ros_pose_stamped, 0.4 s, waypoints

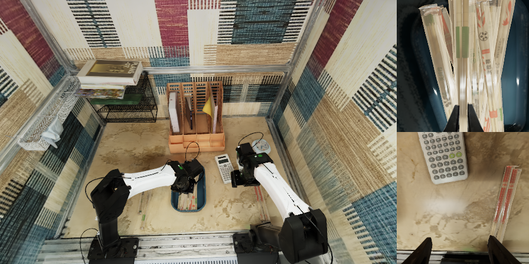R 222 -262 125, 12 1 -99, 4 -100 -1, 69. L 234 6 49, 15 -2 -99, -20 -98 -1, 9. Camera -112 -59 915, 63 -1 -77, -3 -100 -1
right_pose: {position: {x: 0.2218, y: -0.2619, z: 0.1249}, orientation: {x: -0.998, y: -0.022, z: -0.059, w: 0.005}}
right_gripper: {position: 0.0694}
left_pose: {position: {x: 0.2342, y: 0.0064, z: 0.0493}, orientation: {x: 0.992, y: -0.099, z: 0.078, w: 0.003}}
left_gripper: {position: 0.0087}

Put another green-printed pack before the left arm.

right_pose: {position: {x: 0.2300, y: -0.2301, z: 0.1242}, orientation: {x: -0.998, y: 0.000, z: -0.062, w: -0.001}}
right_gripper: {position: 0.0698}
left_pose: {position: {x: 0.2326, y: 0.0217, z: 0.1173}, orientation: {x: 0.991, y: -0.103, z: 0.083, w: 0.004}}
left_gripper: {position: 0.0000}
